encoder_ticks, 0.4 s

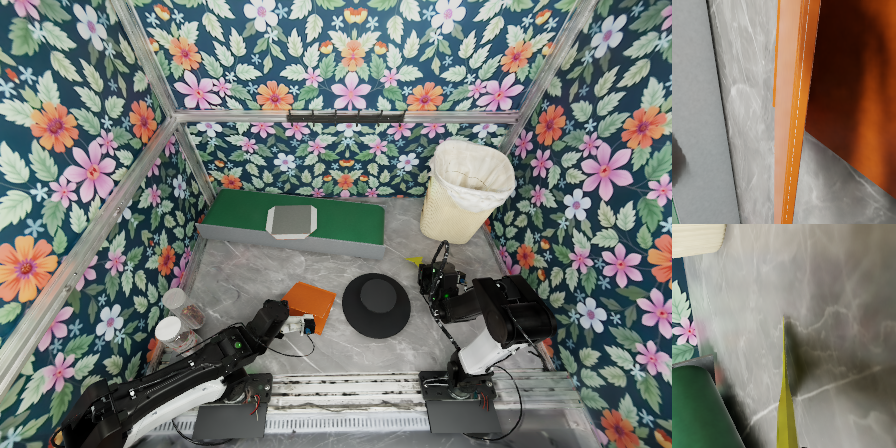R joints 6 93 16 46 3 92, 355 -278 46, 86 3 -51, -51 -2 -86, 11. L joints -50 40 12 -14 -28 67, 207 181 90, 78 -20 -59, -57 16 -81, 8. Camera -146 42 898, 64 -2 -77, -2 -100 1
2113,3106,2235,2572,2082,3099,11,1476,2501,2184,1892,1733,2814,8

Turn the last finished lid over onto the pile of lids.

2110,3054,2355,2255,2073,3110,43,1506,2580,2198,1880,1802,2797,27
